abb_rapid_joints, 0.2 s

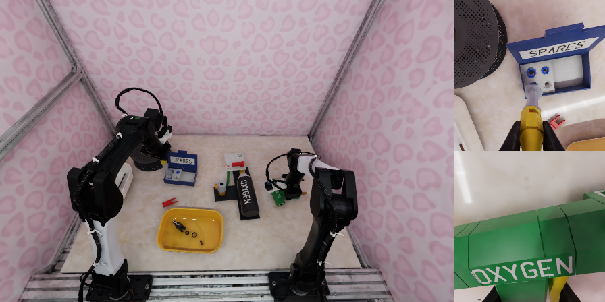R joints -6 112 74 -51 1 -97, 350 -343 18, 1 -3 -100, 100 2 0, 45. L joints -11 116 114 -72 1 6, 440 215 170, 24 -6 -97, -30 -95 -1, 22. Camera -105 -28 828, 66 -4 -75, -2 -100 3
T_ROB_R: MoveAbsJ [-5.8,111.6,73.7,-50.9,1.4,-96.7], vmax, fine, tool0;
T_ROB_R: g_MoveTo 45.2;
T_ROB_L: MoveAbsJ [-10.9,116.5,113.6,-72.1,1.3,6.4], vmax, fine, tool0;
T_ROB_L: g_MoveTo 22.1;

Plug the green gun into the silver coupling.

T_ROB_R: MoveAbsJ [-5.9,111.2,73.1,-51.3,1.7,-96.9], vmax, fine, tool0;
T_ROB_R: g_MoveTo 0.0;
T_ROB_L: MoveAbsJ [-10.8,112.6,114.7,-75.1,1.5,6.4], vmax, fine, tool0;
T_ROB_L: g_MoveTo 0.0;
